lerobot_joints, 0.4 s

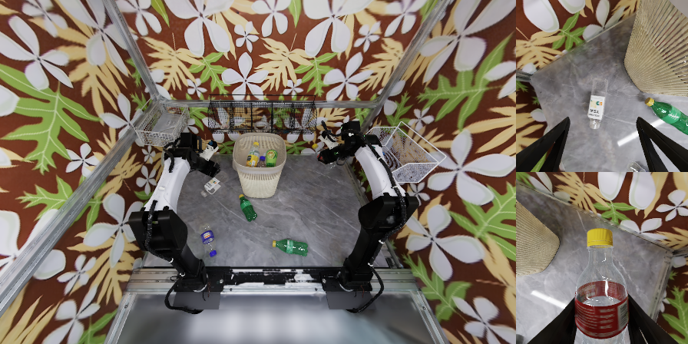R joints -1 115 123 -65 -12 -23, 495 -273 239, 51 19 -84, 40 -91 4, 57. L joints 3 101 100 -56 13 30, 446 294 223, 52 -18 -83, -48 -87 -11, 92. Camera -48 64 797, 63 0 -78, 0 -100 0
{"right_j1.pos": -1.2, "right_j2.pos": 115.4, "right_j3.pos": 122.5, "right_j4.pos": -65.1, "right_j5.pos": -12.2, "right_j6.pos": -22.8, "right_grip.pos": 59, "left_j1.pos": 2.9, "left_j2.pos": 101.4, "left_j3.pos": 100.1, "left_j4.pos": -56.3, "left_j5.pos": 12.8, "left_j6.pos": 29.7, "left_grip.pos": 96}

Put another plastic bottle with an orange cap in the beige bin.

{"right_j1.pos": 4.1, "right_j2.pos": 112.0, "right_j3.pos": 132.5, "right_j4.pos": -70.3, "right_j5.pos": -13.4, "right_j6.pos": -8.0, "right_grip.pos": 17, "left_j1.pos": 4.4, "left_j2.pos": 105.3, "left_j3.pos": 93.5, "left_j4.pos": -50.2, "left_j5.pos": 11.5, "left_j6.pos": 34.7, "left_grip.pos": 96}
